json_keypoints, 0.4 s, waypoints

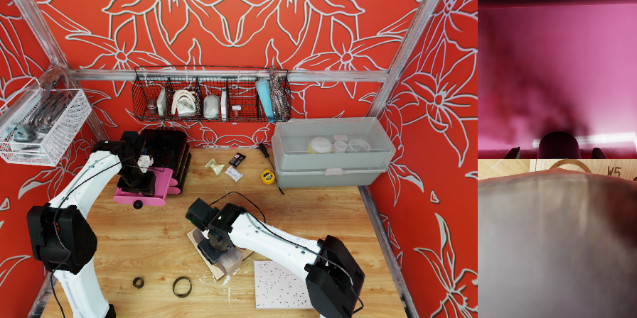R 223 8 125, 16 15 -98, 71 -71 1, 65. L 404 272 155, 14 -1 -99, -8 -100 0, 48. Camera -74 -65 877, 66 2 -75, 2 -100 -1
{"right": {"points": [203.1, -9.5, 242.2, 192.8, 38.2, 124.7, 253.0, -21.7, 125.7]}, "left": {"points": [387.6, 273.2, 273.4, 401.7, 238.3, 154.5, 407.1, 305.6, 154.6]}}

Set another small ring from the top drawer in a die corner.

{"right": {"points": [202.9, -10.0, 199.9, 207.2, 23.8, 82.8, 238.5, -7.3, 83.3]}, "left": {"points": [386.2, 272.1, 274.7, 400.6, 237.2, 155.8, 406.2, 304.7, 156.0]}}
